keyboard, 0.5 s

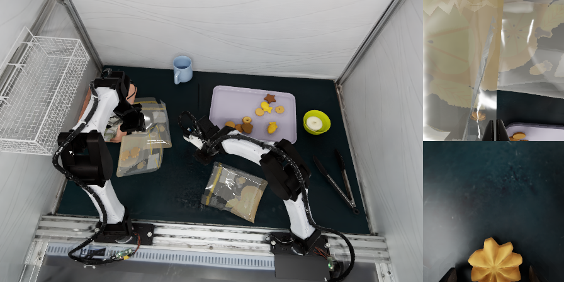R -18 946 438, -31 93 20, 56 1 83, 58. L -241 834 485, 27 96 -1, -1 1 100, 2. Camera 961, 2 88 47, 100 -2 0

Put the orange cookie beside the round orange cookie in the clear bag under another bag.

R> d1 w2 x9 L> x2
